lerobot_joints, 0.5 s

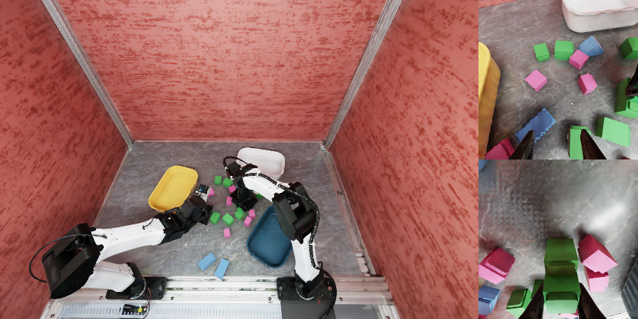R joints 35 116 87 -62 -7 75, 296 -79 56, -9 6 -99, -65 -76 1, 31. L joints -48 81 37 1 -20 -18, 287 72 106, 72 -28 -64, -36 -93 0, 46. Camera -114 -64 906, 63 0 -78, 0 -100 0
{"right_j1.pos": 34.7, "right_j2.pos": 116.4, "right_j3.pos": 87.0, "right_j4.pos": -62.2, "right_j5.pos": -6.6, "right_j6.pos": 75.1, "right_grip.pos": 32, "left_j1.pos": -47.7, "left_j2.pos": 80.6, "left_j3.pos": 37.0, "left_j4.pos": 0.9, "left_j5.pos": -20.2, "left_j6.pos": -18.4, "left_grip.pos": 48}

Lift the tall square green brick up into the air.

{"right_j1.pos": 34.6, "right_j2.pos": 116.3, "right_j3.pos": 88.6, "right_j4.pos": -63.9, "right_j5.pos": -6.6, "right_j6.pos": 75.3, "right_grip.pos": 59, "left_j1.pos": -47.7, "left_j2.pos": 80.6, "left_j3.pos": 37.0, "left_j4.pos": 0.9, "left_j5.pos": -20.2, "left_j6.pos": -18.4, "left_grip.pos": 47}
